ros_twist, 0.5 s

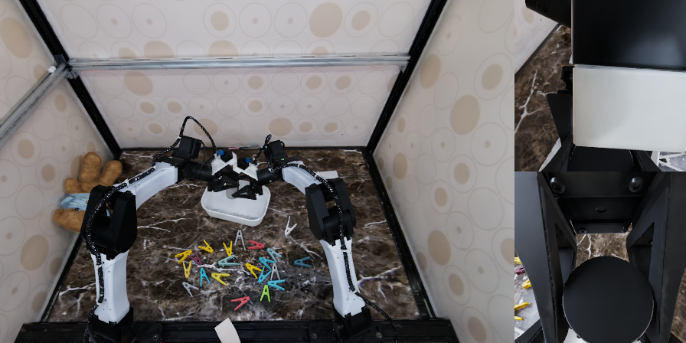R 441 12 132, -9 93 -37, 100 10 0, 72. L 447 13 165, 12 -87 -49, -99 -14 0, 45. Camera -123 -63 883, 64 0 -77, -1 -100 0

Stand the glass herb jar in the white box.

right_twist: {linear: {x: -0.003, y: -0.043, z: -0.002}, angular: {x: 0.00, y: 0.00, z: 0.00}}
right_gripper: {position: 0.072}
left_twist: {linear: {x: 0.000, y: 0.003, z: -0.002}, angular: {x: 0.00, y: 0.01, z: 0.00}}
left_gripper: {position: 0.000}
